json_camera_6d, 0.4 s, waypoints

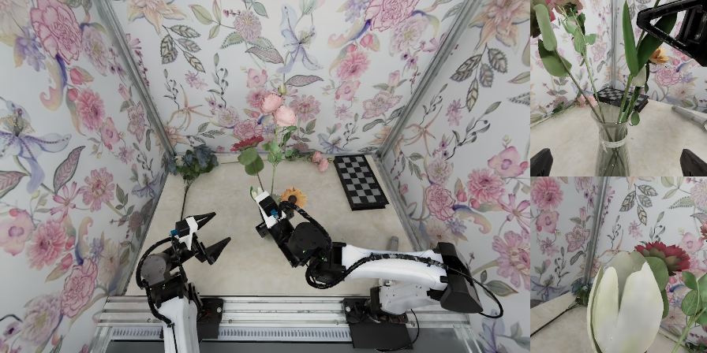R -16 57 595, -53 -71 46, 83 -53 14, 3. L -136 150 651, 82 -50 28, 57 63 -53, 95. Camera 882, 0 -64 -77
{"right": {"position": [-0.016, 0.057, 0.595], "rotation": [-0.144, -0.457, -0.878, 0.833, -0.534, 0.141], "gripper": 0.003}, "left": {"position": [-0.136, 0.150, 0.651], "rotation": [-0.091, -0.595, -0.798, 0.568, 0.627, -0.533], "gripper": 0.095}}

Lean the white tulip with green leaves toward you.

{"right": {"position": [-0.013, 0.084, 0.640], "rotation": [-0.137, -0.449, -0.883, 0.848, -0.513, 0.130], "gripper": 0.000}, "left": {"position": [-0.136, 0.151, 0.651], "rotation": [-0.091, -0.596, -0.798, 0.568, 0.627, -0.533], "gripper": 0.095}}
